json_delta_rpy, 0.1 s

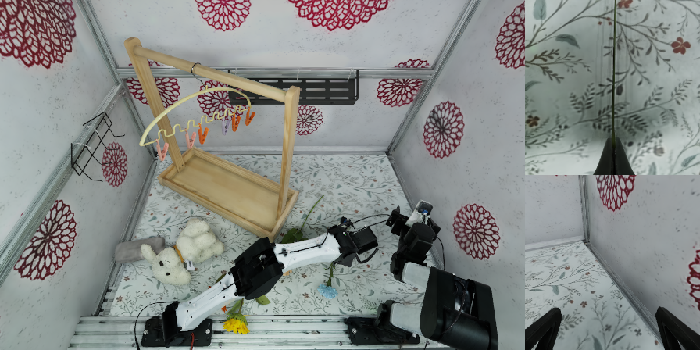R 317 -460 146, 84 -50 -21, -50 -86 6, 93. L 236 -200 33, 37 -14 -92, -38 -93 -1, 1. Camera -122 59 891, 64 -1 -77, -1 -100 0

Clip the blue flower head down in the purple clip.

{"left": {"position": {"x": 0.5, "y": -1.2, "z": 5.9}, "rotation": {"roll": -0.4, "pitch": -0.1, "yaw": 0.0}, "grip": 0.00}}
